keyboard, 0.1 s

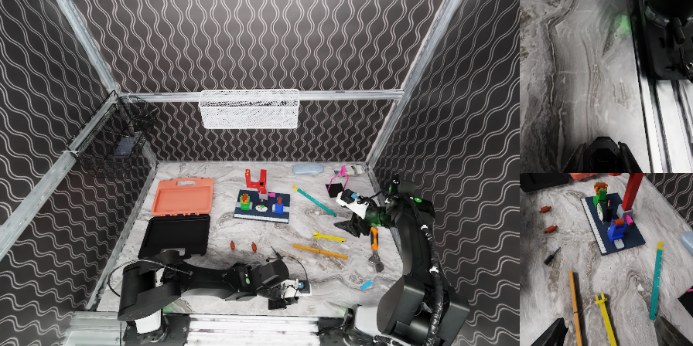R 252 646 375, -64 64 43, 46 -12 88, 74. L 91 827 174, 68 73 -5, -6 -2 -100, 29. Camera 870, -2 75 66, 100 3 0

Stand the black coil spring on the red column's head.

L> a3 r14 w10 q3 j1 x29
